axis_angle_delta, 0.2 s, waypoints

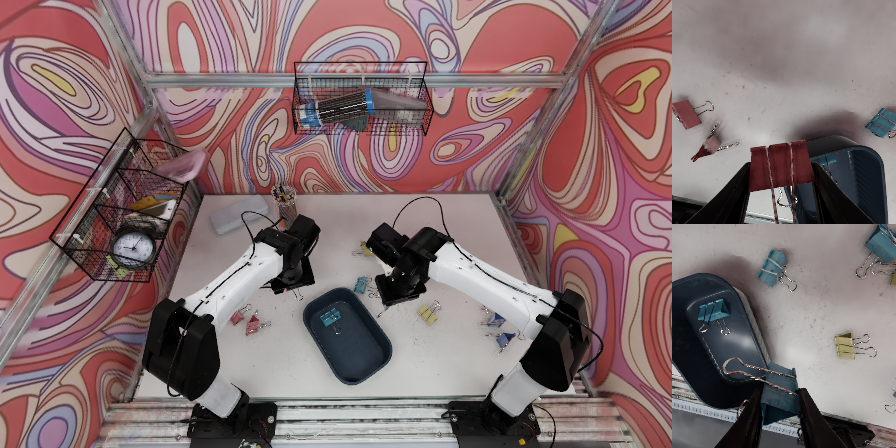R 235 -76 160, 9 8 -99, 28 -96 -5, 30. L 293 174 135, 23 4 -97, 29 -96 3, 50. Camera -124 63 884, 64 0 -77, -1 -100 0

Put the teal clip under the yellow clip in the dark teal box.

right position: -4.2 1.6 -0.1; rotation: -0.72 0.53 -0.45 2.2; gripper: 1.4
left position: -1.9 3.0 0.1; rotation: -0.26 -0.03 -0.96 6.8; gripper: 3.4
